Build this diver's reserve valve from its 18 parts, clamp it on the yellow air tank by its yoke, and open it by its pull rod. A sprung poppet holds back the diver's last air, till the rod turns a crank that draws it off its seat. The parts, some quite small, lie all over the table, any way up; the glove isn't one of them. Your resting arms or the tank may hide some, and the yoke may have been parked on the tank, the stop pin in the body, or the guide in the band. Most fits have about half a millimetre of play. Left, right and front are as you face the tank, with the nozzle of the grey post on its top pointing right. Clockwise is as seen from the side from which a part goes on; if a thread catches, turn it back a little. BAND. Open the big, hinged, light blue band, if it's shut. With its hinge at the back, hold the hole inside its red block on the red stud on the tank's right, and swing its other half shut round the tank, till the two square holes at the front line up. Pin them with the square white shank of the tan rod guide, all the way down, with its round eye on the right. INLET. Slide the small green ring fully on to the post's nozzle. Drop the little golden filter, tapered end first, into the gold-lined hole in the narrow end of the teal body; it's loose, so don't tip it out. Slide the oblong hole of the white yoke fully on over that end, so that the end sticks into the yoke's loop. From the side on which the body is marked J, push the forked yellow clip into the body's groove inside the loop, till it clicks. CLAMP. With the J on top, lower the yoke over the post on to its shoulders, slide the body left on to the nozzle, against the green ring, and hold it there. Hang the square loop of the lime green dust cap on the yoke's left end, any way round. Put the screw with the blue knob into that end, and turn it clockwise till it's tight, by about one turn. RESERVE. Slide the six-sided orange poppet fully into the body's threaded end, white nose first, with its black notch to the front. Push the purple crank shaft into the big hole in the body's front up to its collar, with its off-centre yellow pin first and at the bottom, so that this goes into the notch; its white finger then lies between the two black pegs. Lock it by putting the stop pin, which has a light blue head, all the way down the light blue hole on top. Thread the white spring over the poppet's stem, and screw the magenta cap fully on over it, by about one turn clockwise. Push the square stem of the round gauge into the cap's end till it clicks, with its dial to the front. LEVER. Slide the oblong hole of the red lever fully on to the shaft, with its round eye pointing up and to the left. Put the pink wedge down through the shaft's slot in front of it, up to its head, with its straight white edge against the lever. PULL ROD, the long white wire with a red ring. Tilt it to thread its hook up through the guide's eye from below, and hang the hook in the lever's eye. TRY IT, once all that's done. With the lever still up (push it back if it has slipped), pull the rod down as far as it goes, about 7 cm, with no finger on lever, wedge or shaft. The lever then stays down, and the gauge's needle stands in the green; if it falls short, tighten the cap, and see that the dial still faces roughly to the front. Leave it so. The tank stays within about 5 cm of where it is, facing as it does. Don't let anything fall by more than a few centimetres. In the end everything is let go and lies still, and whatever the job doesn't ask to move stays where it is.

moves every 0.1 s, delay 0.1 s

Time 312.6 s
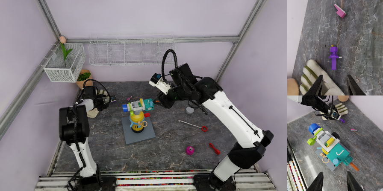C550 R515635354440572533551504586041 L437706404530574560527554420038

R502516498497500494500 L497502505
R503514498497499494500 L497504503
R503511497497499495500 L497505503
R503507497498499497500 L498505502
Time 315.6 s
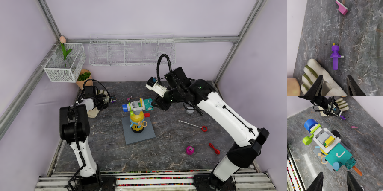C550 R512641355442575533551502586041 L436707406528574561527555421038

R491521508499501497500
R491523508498501496500
R491524508498501496500
R493521507498501496500
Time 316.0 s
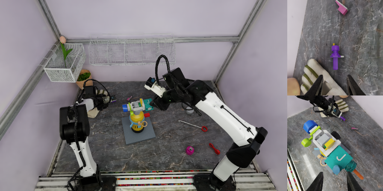C550 R511642356442575533550501586041 L436707406528574561527555421038

R495518505499502497500
R497516505499502497500
R497516504498501497500
R498513504498501497500
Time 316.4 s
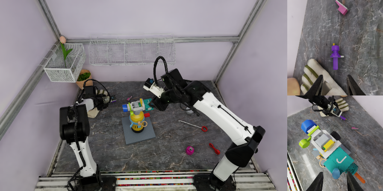C550 R510644356443575533550501586041 L436707406528574561527555421038

R498513504498501497500
R498512503499501498500
R498510502
R499506501
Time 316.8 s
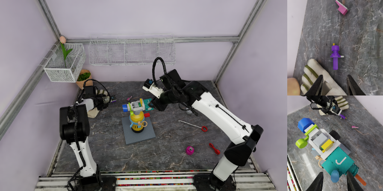C550 R510646357444576532551501586041 L436707406528574561527555421038

hold
hold
hold
hold
